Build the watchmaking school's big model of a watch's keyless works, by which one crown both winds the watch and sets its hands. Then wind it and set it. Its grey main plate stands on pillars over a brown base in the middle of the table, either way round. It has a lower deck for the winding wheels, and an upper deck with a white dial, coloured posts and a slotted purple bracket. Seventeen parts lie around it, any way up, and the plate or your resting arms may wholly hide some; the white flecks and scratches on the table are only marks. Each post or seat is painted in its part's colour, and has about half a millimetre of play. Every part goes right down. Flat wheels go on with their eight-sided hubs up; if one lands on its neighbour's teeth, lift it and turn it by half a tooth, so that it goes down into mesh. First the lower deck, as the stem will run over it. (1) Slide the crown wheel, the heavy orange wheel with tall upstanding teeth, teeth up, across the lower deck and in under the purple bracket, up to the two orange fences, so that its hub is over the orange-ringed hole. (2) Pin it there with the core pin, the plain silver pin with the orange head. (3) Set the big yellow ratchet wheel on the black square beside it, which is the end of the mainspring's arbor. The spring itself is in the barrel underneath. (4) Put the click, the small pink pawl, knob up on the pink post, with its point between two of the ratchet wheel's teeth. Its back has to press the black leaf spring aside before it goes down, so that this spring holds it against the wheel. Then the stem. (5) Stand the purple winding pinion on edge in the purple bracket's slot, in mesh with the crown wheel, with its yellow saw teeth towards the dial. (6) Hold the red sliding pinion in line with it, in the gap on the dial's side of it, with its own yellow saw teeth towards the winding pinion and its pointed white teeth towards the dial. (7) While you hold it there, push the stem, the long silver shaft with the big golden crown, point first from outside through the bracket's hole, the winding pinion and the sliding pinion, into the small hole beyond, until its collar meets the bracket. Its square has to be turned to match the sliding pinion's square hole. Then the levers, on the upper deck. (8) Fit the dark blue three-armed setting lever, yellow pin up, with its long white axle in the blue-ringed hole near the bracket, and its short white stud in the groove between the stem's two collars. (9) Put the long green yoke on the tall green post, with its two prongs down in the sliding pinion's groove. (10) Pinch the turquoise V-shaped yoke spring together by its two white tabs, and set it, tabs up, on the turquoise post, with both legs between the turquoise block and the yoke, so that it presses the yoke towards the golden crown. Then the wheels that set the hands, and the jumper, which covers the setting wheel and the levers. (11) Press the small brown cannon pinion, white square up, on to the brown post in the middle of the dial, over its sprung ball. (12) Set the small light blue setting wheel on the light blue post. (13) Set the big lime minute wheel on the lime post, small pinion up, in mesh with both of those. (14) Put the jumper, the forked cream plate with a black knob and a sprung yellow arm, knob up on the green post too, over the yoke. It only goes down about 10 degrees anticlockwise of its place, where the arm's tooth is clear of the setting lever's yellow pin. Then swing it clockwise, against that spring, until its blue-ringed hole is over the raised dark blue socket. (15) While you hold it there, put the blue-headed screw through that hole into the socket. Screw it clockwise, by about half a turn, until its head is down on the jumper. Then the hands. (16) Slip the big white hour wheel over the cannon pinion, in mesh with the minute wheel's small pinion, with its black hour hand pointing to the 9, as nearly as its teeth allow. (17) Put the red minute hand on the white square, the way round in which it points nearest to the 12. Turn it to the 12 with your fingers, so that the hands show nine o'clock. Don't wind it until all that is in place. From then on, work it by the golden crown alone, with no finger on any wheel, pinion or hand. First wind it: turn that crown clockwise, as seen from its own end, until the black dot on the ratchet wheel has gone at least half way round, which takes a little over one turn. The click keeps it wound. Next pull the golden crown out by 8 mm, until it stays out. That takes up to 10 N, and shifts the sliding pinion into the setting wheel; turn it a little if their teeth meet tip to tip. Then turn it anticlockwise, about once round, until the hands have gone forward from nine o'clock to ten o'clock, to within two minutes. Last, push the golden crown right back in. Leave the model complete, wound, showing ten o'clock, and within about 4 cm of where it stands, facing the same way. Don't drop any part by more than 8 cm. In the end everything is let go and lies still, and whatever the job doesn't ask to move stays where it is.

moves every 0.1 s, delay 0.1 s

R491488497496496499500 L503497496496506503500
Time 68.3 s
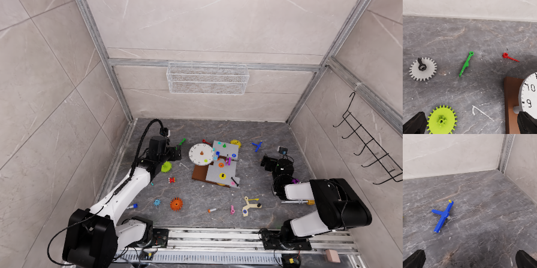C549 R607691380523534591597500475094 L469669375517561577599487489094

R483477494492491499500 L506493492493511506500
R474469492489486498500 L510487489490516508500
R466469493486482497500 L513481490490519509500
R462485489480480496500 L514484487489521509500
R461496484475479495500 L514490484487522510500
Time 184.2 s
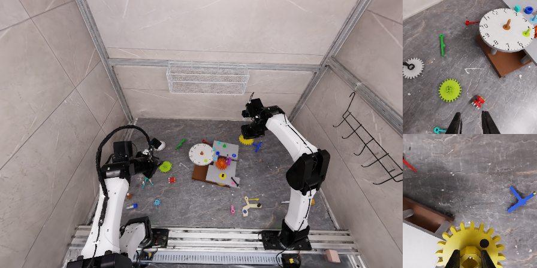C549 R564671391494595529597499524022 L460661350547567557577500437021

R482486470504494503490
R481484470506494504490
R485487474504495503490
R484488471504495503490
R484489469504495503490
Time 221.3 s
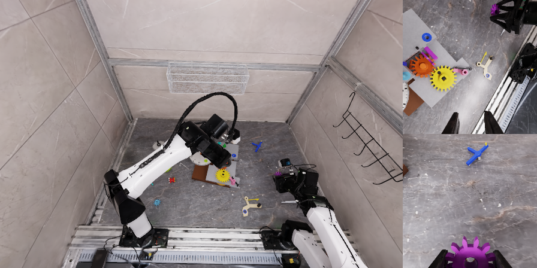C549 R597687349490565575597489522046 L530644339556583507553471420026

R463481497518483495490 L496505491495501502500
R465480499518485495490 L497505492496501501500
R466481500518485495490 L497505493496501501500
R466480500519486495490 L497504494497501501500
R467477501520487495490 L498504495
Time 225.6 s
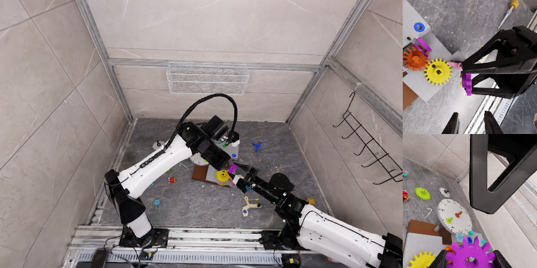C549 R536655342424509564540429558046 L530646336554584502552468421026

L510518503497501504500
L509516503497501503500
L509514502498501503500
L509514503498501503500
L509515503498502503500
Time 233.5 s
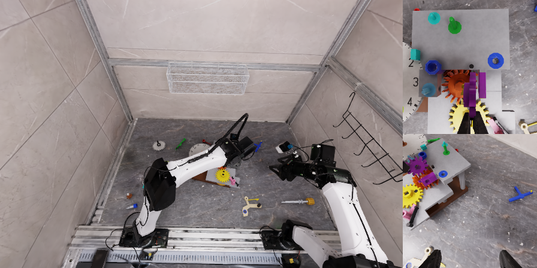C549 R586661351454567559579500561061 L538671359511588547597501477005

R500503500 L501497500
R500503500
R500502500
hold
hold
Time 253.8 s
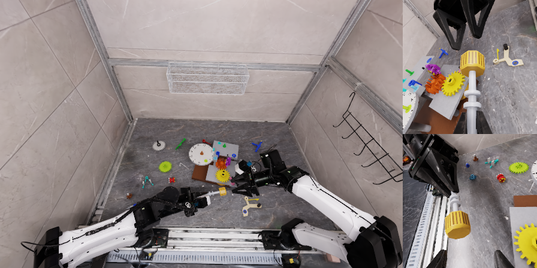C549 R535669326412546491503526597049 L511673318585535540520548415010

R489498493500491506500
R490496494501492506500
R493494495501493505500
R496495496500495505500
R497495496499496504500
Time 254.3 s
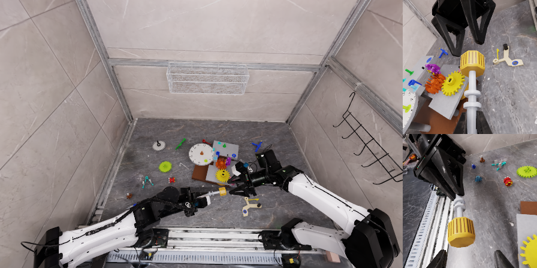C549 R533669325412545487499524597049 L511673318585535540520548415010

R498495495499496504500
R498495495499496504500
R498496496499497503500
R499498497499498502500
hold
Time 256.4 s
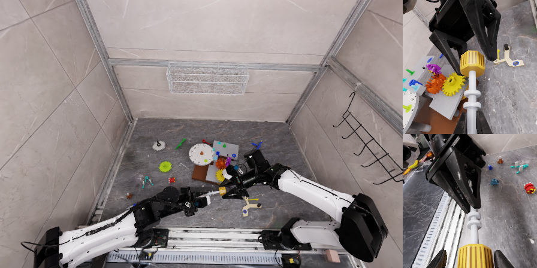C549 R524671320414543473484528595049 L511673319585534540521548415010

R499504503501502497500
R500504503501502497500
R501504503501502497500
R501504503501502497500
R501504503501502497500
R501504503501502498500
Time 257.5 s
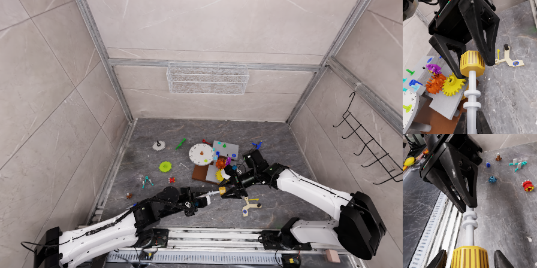C549 R524672321414545475486527595035 L511673319585534540521548415010

R500500499500500500485
R500500500500500500489
R500500500500500500489
R500500500500500500489
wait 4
L500500501500500500515
L500500501500500500515
L496498499500501500512
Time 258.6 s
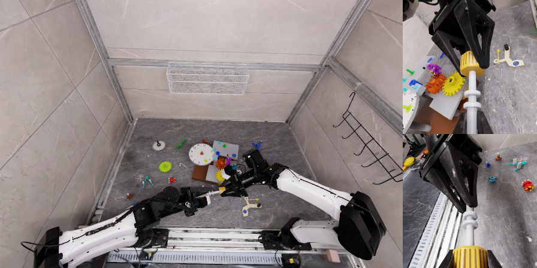C549 R524672321415545475486527595032 L511672319585533540521548415024

L492498497
L486498493
L481500488498501504500
R514500504497504502490 L476513498494500509500
R528501510494509503490 L473524510490499514500
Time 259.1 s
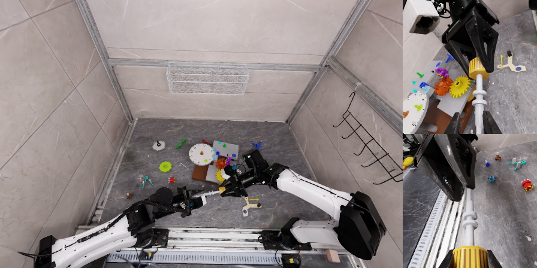C549 R524672322415546475487527595032 L506668318587528542524549416024

R540503513491512504490 L471530518486499517500
R531501505492508504490 L482522507489503513500
R529500499492506506490 L485518502489506511526
R532499498492506507490 L484518503488507510526
R540500501490509508490 L477519512487503512514
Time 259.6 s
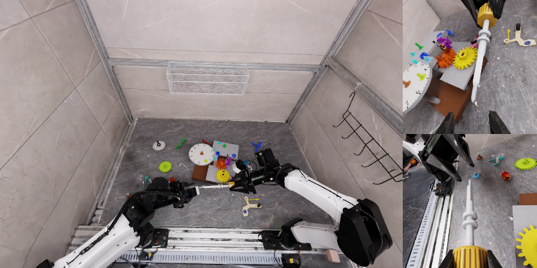C549 R538674329410542488504534594032 L496677328577546544525542413049

R540499502490509508490 L475520513486503512500
R535500497490507508490 L476521511486505512500
R530500495490505508490 L478519510487505510500
R526499495490504508490 L478519510486505510500
R524495497492504509490 L477518510486505510500
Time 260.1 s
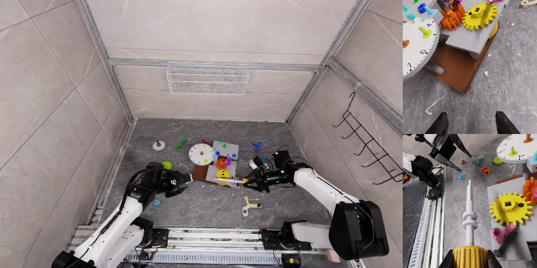C549 R555677334408538500518544588032 L484687340564566538524530408049

R521491499494504509490 L478516510487504510500
R519489499496503509490 L477516511487503510500
R517489498496502508490 L476519511485502510500
R514489498497501507490 L475519511485501510500
R518490501497500507490 L474525509485500510500
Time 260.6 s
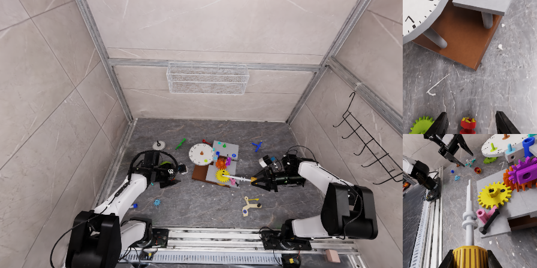C549 R563677337406535503521547586032 L474693350555578531523521405049

R522492504497500506490 L475529507485500510500
R526497513497500505490 L482523500488501507500
R525502516497499504490 L490513494491502505500
R522504516496497503490 L496503490494502502500
R514502507495497503490 L498501490494502501500
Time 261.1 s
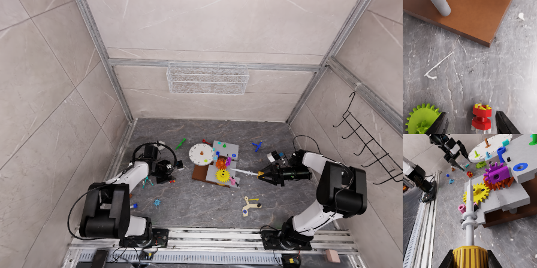C549 R574679348405532506520545587032 L470700354549583526522517404049

R508501505495497503490 L499501489494501501500
R503500504494498503490 L499501490494501500500
R503501507493499503490 L499501489494501500500
R502502506492499503490 L499502490494501500500
R502501504492500503490 L500503491494500500500
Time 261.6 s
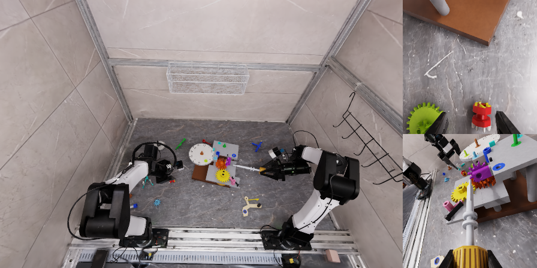C549 R577682353405532504519544588032 L469699353548584523521515403049

R501500502493500502490 L500503493496500500500
R501500501493500502490 L500502495
R501500501493500502490 L500501498
R501501502492500503490
R500502501492500503490
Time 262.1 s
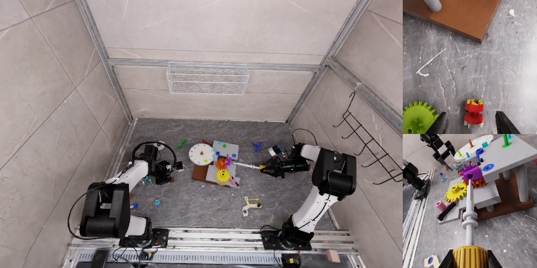C549 R578683356405532505519544588032 L469699351548585521521512403049

R499500499492500503490
R499498496493500502490
R498496495493500502490
R498496494493500502490
R498496494493500502490
R498496494493500502490
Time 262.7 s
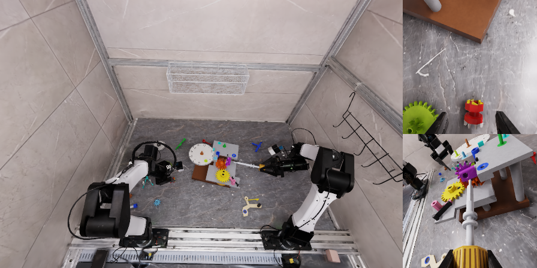C549 R578684358405532505519545587032 L469699351548585521521512403049

R498496494493500502490
R498496494494499502490
R499498495495499502490
R499499497497500501490
R500500498
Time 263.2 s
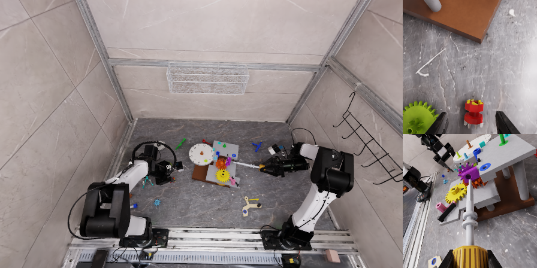C549 R578683356405530503518550584032 L469699351548585521521512403049

hold
hold
L500510501497501501500
L501517501495503502500
L501520502495503502500
L500516503496504502500
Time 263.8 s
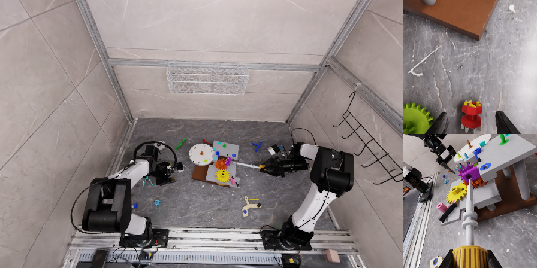C549 R578683356405530502518551584032 L469705351548587515520506402049

L500511504498504502500
L501508504499504502500
L501505505499504502500
L501505505499504502500
L501506505499504501500
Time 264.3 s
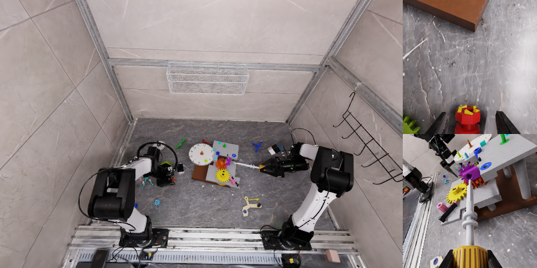C549 R578683356405530502518551584032 L469709351547588510518502402049

L501506502499504501500
L501505502499503501500
L501503503499503501500
L501501503499503501500
L501500503
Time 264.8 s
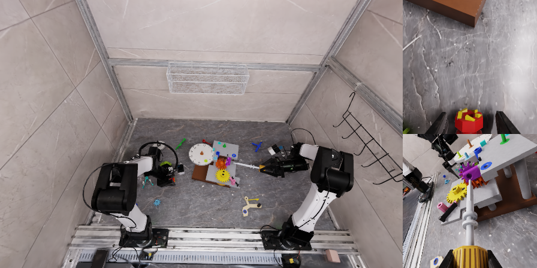C549 R578683356405530502518551584032 L469711351547588507516500401049

L502499501
hold
hold
hold
hold
hold
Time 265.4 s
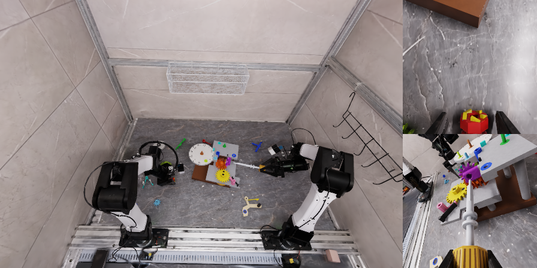C549 R578683356405530503518550585032 L469711353547588508515501401050

L501500497
L501500497
hold
hold
hold
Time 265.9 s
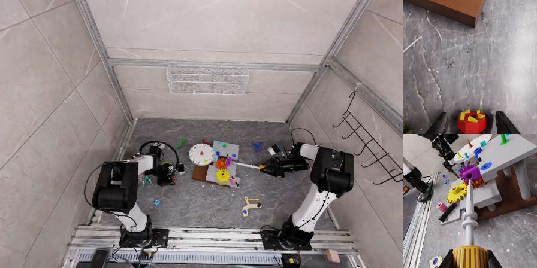C549 R578683356405530503518550585032 L469711352546588506514500401049

hold
hold
R499500500503499500490 L500500501501500500464
R499500500506499500490 L500500501501500500464
R500500500505500500490 L503485499501500500481
R500500500504500500490 L506471498502501500489
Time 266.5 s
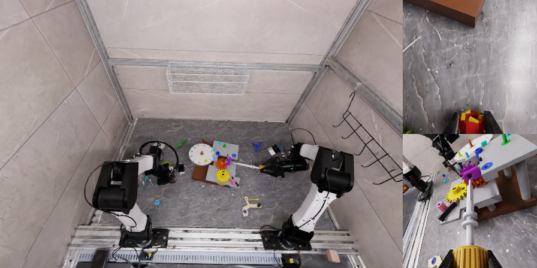C549 R577683356405531503518547586032 L469711352546589506514499401026

L506470498502501499489
L511465495504502499489
L517466489503502499490
L516473488
L518469490502501499490
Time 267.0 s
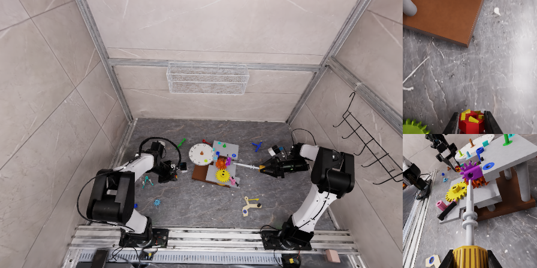C549 R577683356405531503518546587032 L475698349547588508507505400026

L518468490502501499490
L516473491
L518470491503501498490
L519469491503500499490
L517473493
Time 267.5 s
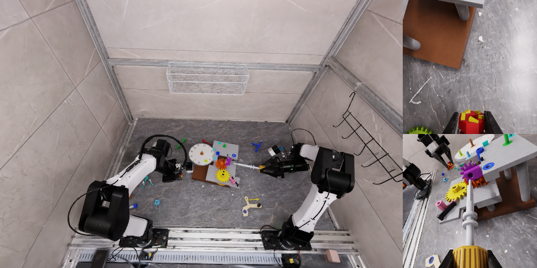C549 R577683356405531503518545587032 L482690346548588507501508400025

L521470496504500498490
L523470499503500498490
L520475500503500499490
L524475503504500498490
L527476505504500499490
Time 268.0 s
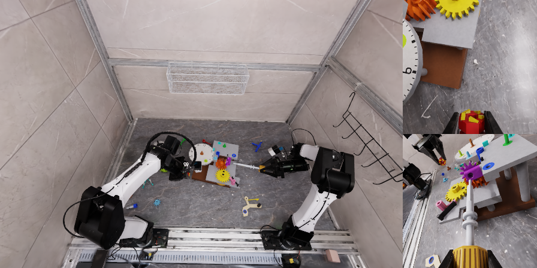C549 R577683356405531503518545587032 L492679344549587508494513401025

L523480505503499499490
L527480510504499498490
L528483511503499499490
L525485511503499499490
L529482512504500498490
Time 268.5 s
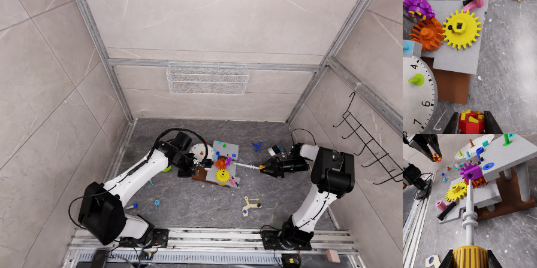C549 R577683356405531503518545587032 L504673345550586509489516402025

L530481514505500498490
L527483512504500498490
L529485515505500498490
L531487519505500498490
L527489518505500498490
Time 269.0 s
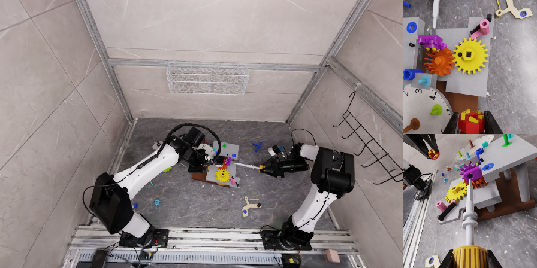C549 R577683356405531503518545587032 L514668348551586510484520403025

L528494522505501497490
L529498528506501497490
L526497527506500496490
L526500529507501496490
L523500527508502495490
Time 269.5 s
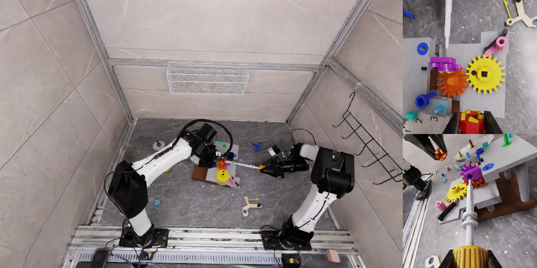C549 R577683356405530503518545587032 L524671355550586509481521404025

L524499529509503495490
L520498525508502495490
L518498522508502495490
L516497519508502495490
L515497518507502495490
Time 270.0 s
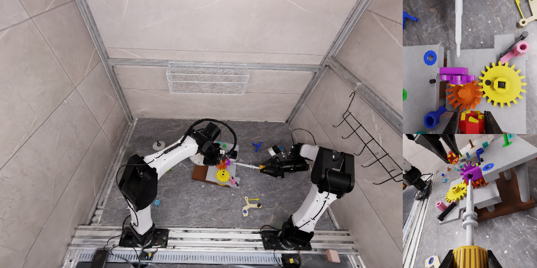C549 R577683356405530503518545587032 L528675360551586510478524405025

L514497517507501495490
L514496517507501495490
L513496516507501495490
L513496516506501496490
L513496516506501496490
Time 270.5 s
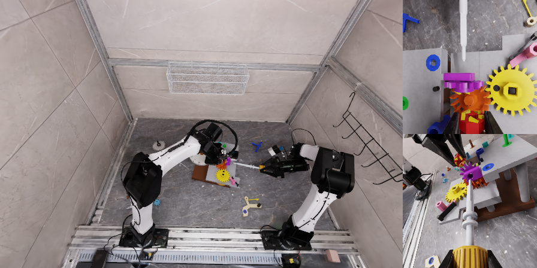C549 R577683356405530503518545587032 L530677362551585510477525406026

L511494514506501496490
L509494511505500496490
L508494510505500496490
L507494510505500496490
L507494510505500496490
L507494510505500496490
L507494510505500496490
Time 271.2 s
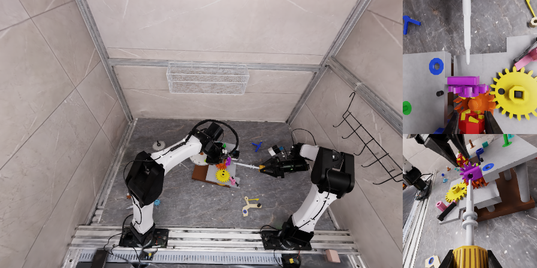C549 R577683356405530503518545587032 L532677363552585511476526406026

L506495510504500496490
L503497506502499498490
hold
hold
L498500499
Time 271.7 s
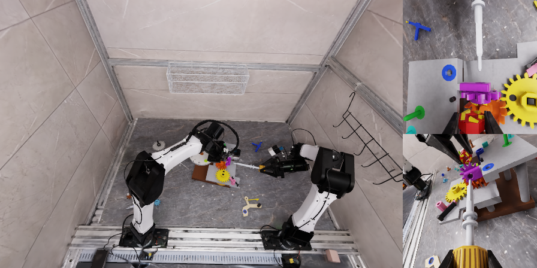C549 R577683356405530503518545587032 L534676366555582514477531408026

L498500499
L498500498
L498500498
L499500498
L499500498
L498500499
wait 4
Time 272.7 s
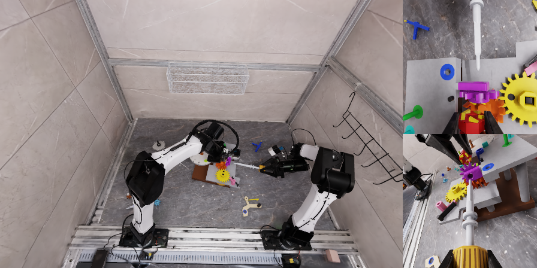C549 R577683356405530503518545587032 L534676365555583514477531408026

hold
R498500500 L501499499502500500490
R497501500501501500490 L501499499504500500490
R496501500 L501499500505500500490
R495500501503501499490 L501499499506500500490
R496498502503501499490 L501502498505501499490
R497498503503501499490 L501505497504501499490
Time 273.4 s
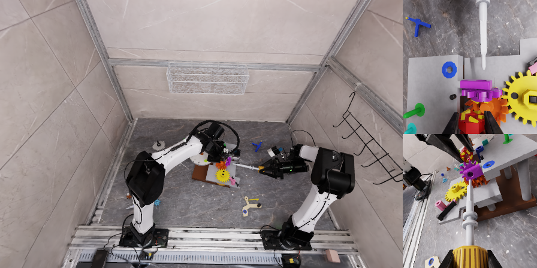C549 R576684355405531504519545587032 L533678366553584516477532408026

R499498503 L501504498504501498490
R499498503 L501504499504501498490
R499498502 L502503499504501497490
R499498502 L502503499504501497490
R499498502 L502502499504501498490
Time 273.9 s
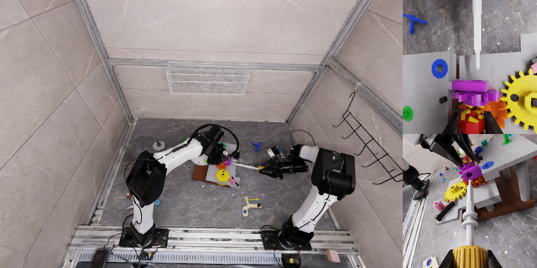C549 R576684356405531505519544588032 L533682366552583517478533408026

R499498501 L502502499503501498490
L502502499503501498490
L501503498503501498490
L501503497502501498490
L501501497502501498490
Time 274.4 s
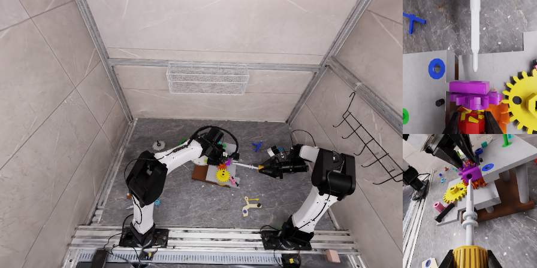C549 R576684356405531506520543588032 L533683366553583517478533408026

L502498498503501498490
L501498498502501498490
L501499497
L501498497
L501496498
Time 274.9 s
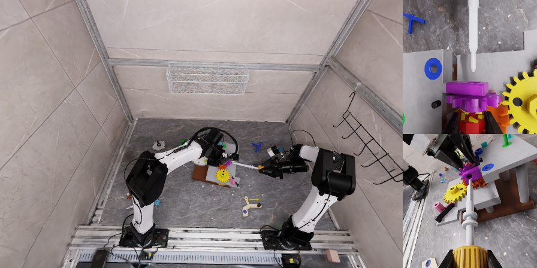C549 R576684356405531506520543588032 L533684366554582518478534409026

L501496498
L501497499
hold
hold
hold
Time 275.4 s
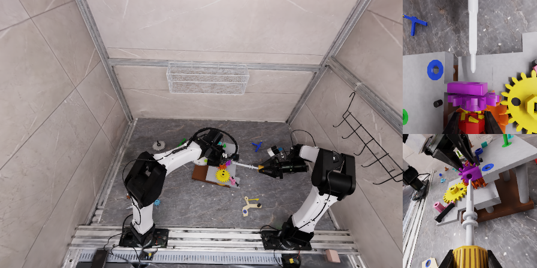C549 R576684356405531506519543588032 L533683366554582519478535409026

hold
R498500500502500500490
R496500501504500500490
R494500501504500500490
R493501501
R494501502
R494502502
R494501502
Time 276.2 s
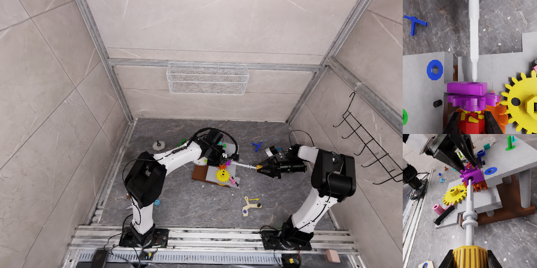C549 R574683356405532506519540590032 L533683366554582519478535409026

R494501502
R494501503
R494501503
R496502502
R498501502
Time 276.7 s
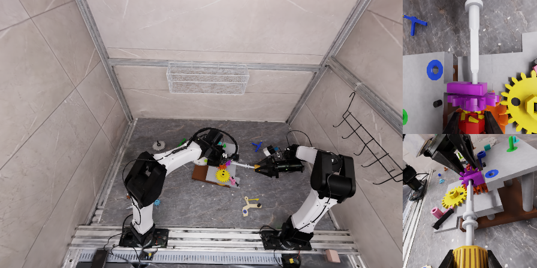C549 R571684357405532506519540590032 L533683366554582519478535409026

hold
hold
hold
hold
hold
